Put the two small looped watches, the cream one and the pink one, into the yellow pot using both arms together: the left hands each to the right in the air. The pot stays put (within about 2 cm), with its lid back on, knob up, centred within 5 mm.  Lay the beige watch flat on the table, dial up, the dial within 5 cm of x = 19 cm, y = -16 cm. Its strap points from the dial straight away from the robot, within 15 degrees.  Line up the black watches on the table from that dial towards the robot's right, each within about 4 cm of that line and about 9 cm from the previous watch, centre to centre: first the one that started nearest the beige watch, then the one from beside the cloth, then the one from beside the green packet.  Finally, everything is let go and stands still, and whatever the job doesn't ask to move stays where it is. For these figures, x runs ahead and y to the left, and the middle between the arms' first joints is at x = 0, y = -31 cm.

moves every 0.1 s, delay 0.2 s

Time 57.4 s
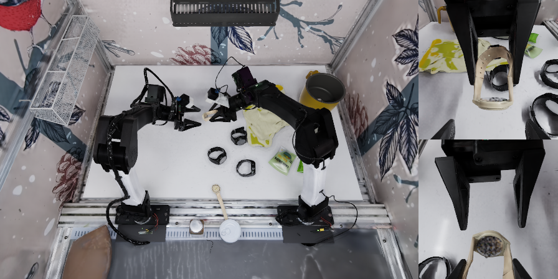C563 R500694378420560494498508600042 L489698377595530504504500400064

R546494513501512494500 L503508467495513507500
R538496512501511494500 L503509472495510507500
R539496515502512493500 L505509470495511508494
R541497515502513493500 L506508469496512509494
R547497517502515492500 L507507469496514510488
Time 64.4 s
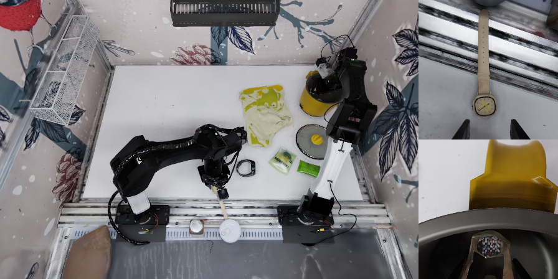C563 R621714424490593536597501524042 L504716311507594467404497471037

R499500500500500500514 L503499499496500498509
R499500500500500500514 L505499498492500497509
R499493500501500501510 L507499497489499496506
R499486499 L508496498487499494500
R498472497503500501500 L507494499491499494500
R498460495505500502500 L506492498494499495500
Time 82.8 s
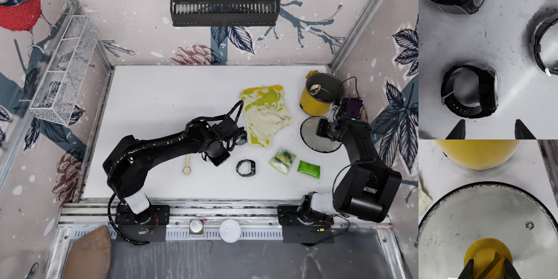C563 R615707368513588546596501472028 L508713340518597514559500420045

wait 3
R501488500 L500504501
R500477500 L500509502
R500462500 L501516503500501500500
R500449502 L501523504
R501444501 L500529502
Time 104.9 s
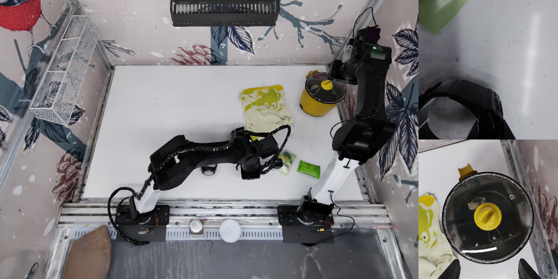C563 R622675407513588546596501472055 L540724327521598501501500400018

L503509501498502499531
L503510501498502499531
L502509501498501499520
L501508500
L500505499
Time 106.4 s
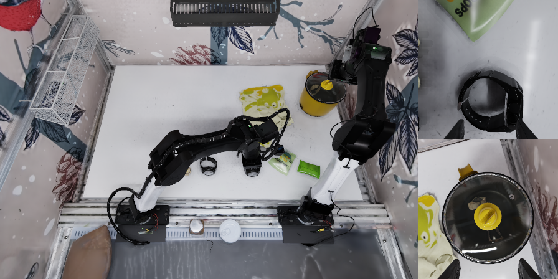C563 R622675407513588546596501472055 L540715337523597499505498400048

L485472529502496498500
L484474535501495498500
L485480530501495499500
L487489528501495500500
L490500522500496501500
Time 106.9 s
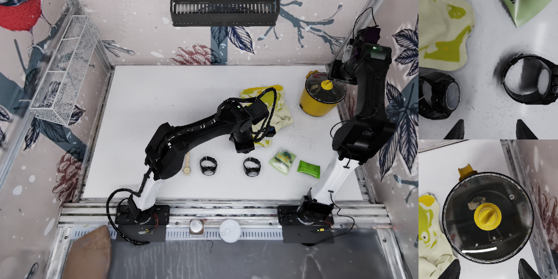C563 R622675407513588546596501472055 L533708350523597502514499401048

L491504521499496501500
L492503521499496501500
L494498519500496500500
L498495512
L501497505501498499500
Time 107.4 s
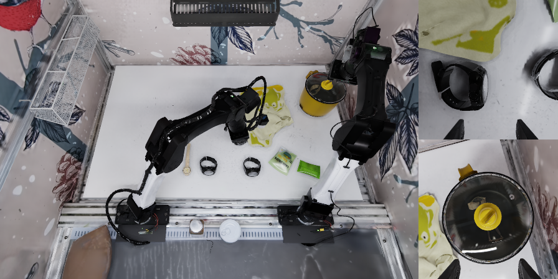C563 R622675407513588546596501472055 L529709360523597503520498402048

L502500502
L502503502
L502506502500498500500
L502509502500497500500
L502510502500497500500
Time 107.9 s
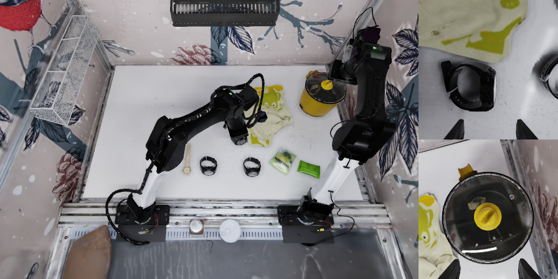C563 R622675407513588546596501472055 L529710363523597504522499402048

L501507501500497500500
L501503501500497500500
L501501501500497500500
hold
hold
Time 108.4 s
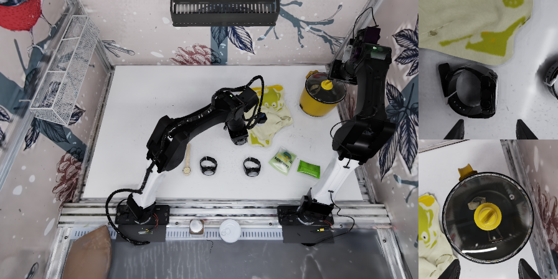C563 R622675407513588546596501472055 L529712363523597504522499403048

hold
L500505501
L501509501
L503520502
L505529503
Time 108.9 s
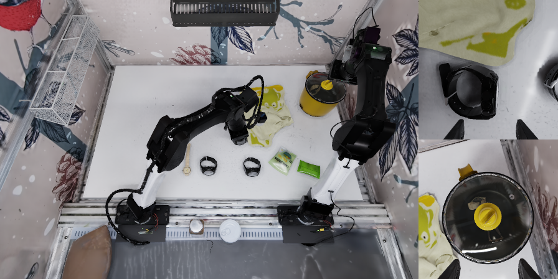C563 R622675407513588546596501472055 L530713363523597504524498403048

L507531503
L509528504
L509518503
L508510503
L505504502502500499494
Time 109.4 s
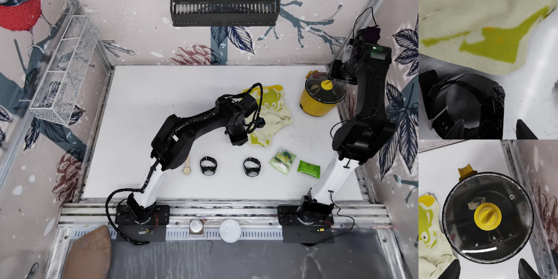C563 R622675407513588546596501472055 L530724364522598503525497403048

L503501501501500499494
L502501500501500500488
L501501499500501501488
L501501498500501501488
L501501498500501501488
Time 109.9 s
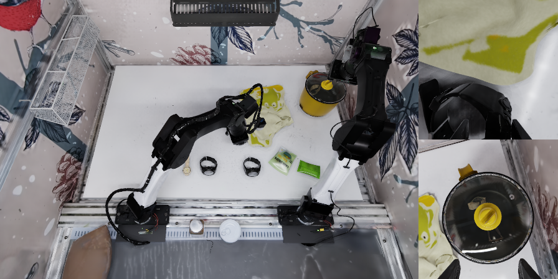C563 R622675407513588546596501472055 L532726365523597504526498403036

L501499499501501500488
L501499499501501500488
L501499499501500500489
L501499499501500500490
L500499499501500500494
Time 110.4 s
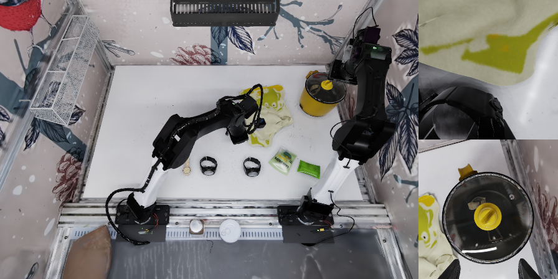C563 R622675407513588546596501472055 L532726365523597504526498403018

L500499500500500500494
L500489500500500500494
L500479500500500500504
L501466500
L502456501
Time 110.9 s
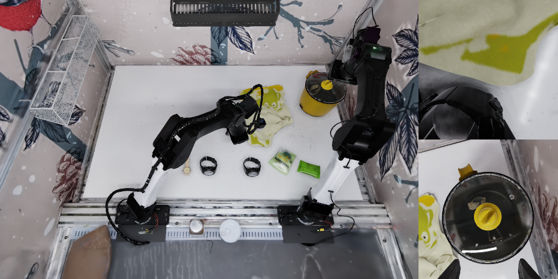C563 R622675407513588546596501472055 L531726365523597504526498403018

L502463501
L499475499
L497484498
L498486499
L500485501
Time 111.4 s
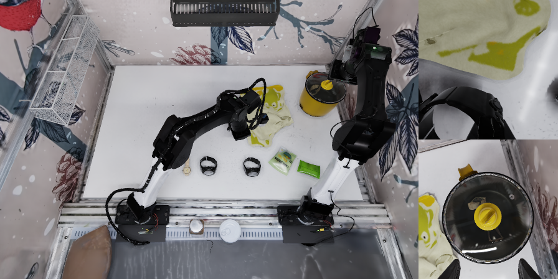C563 R622675407513588546596501472055 L532718365522597503525498403018

L502485503502500498500
L502486503503500498500
L502489502502500498500
L501493501
L501496500
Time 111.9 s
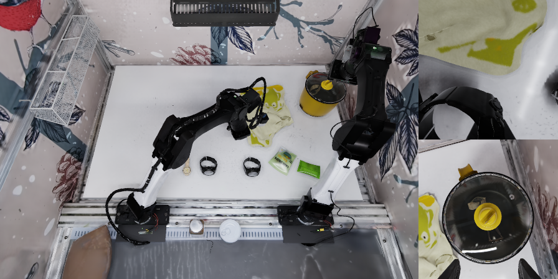C563 R622675407513588546596501472055 L532716365522598503525498403018

L501498500
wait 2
L498500492500502499500
L495500484
L491503470500505500500
L490506461500507500500
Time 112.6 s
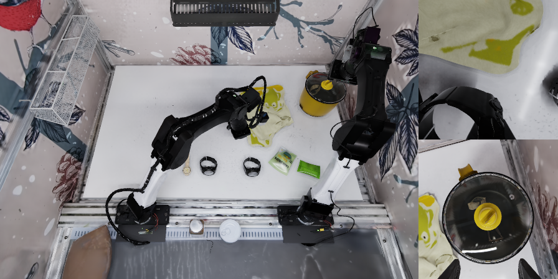C563 R622675407513588546596501472055 L531715364522597504525498403018

L491508463500507500500
L491509463500507499500
L491510465501507499500
L489511463501507499500
L490511461501508499500
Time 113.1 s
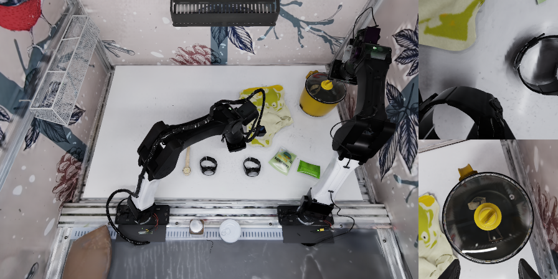C563 R622675407513588546596501472055 L526714349522597502518498402018

L490511461501508499500
L491511466500507499500
L492519471500508500500
L493527476500509500500
L495533484500507501500
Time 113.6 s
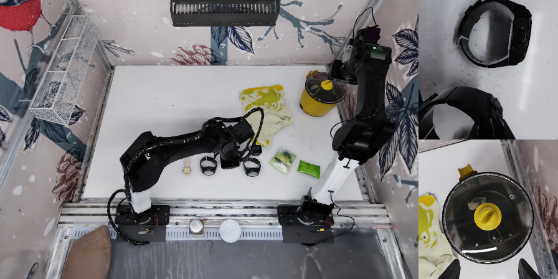C563 R622675407513588546596501472055 L521715333523597500508498400018

L497535492500506500500
L501527499500504499500
L502523500500503499500
L501519500
L498518499498502502500
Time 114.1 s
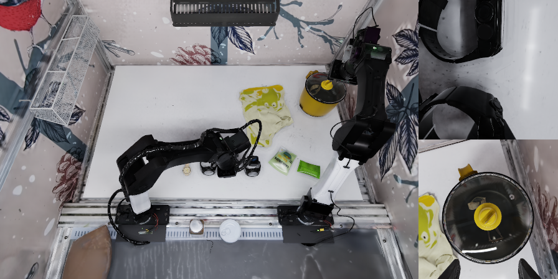C563 R622675407513588546596501472055 L520721328524597500501500400018

L496519497498502503500
L495519497497501503500
L495519497497501503531
L495517496497501503531
L497512496498501503520
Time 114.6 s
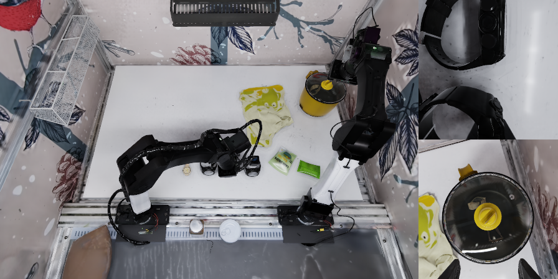C563 R622675407513588546596501472055 L521722328526597501500501400023

L498506497
L499502499
hold
L500494500
L500487500
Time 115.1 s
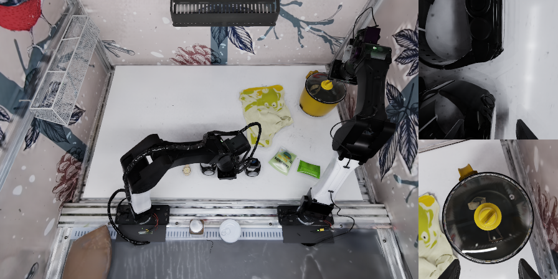C563 R622675407513588546596501472055 L520726328523597499500499400048

L496469501
L493451503500499499500
L478440507501496496500
L461435511501494493500
L445440514501491493500
L438449512500491495500
L436459507499492497500
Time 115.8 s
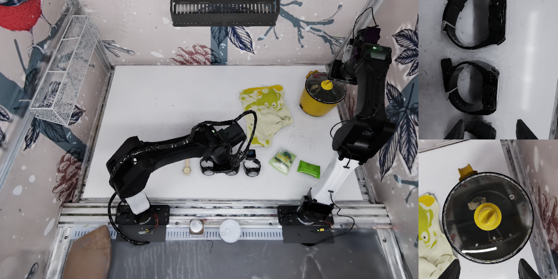C563 R622675407513588546596501472055 L514710331528596501504500400048

L438462506498493497500
L450469502498496497500
L463476498498498498500
L480485494
L491489494
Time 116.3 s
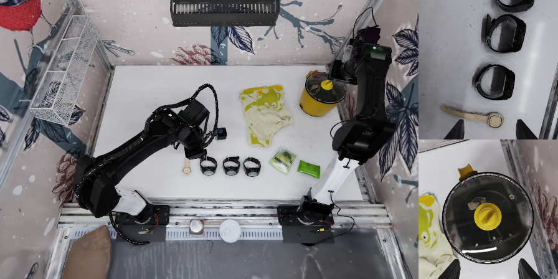C563 R622675407513588546596501472055 L492695338534594506518500402048

L497489496
L498488498
L499488499502500497500
L499488500502500497500
L499489500502500497500
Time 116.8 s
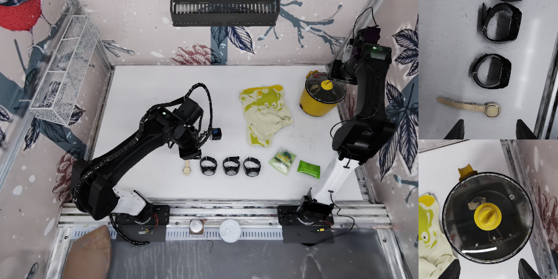C563 R622675407513588546596501472055 L489694336533594502516497401048

L499492501
L500496500
hold
hold
hold
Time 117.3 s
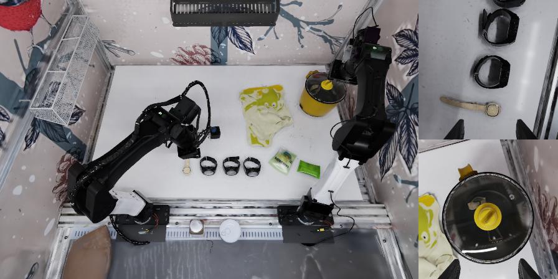C563 R622675407513588546596501472055 L488691336535593504516498401048

hold
hold
hold
hold
hold
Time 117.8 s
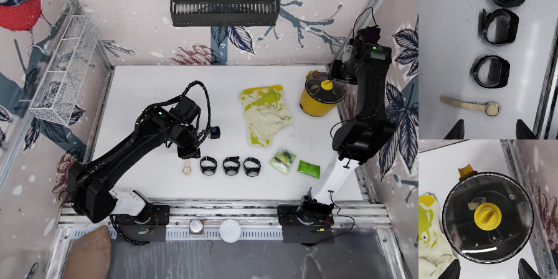C563 R622675407513588546596501472055 L488691336535593504516498401048

hold
hold
hold
hold
hold
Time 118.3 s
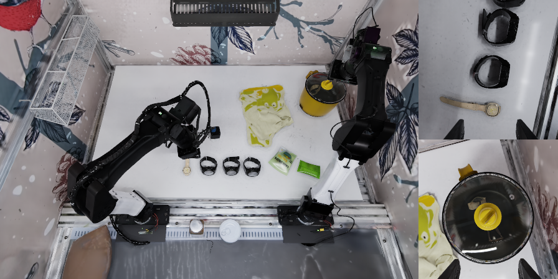C563 R622675407513588546596501472055 L488691336535593504516498401048

done
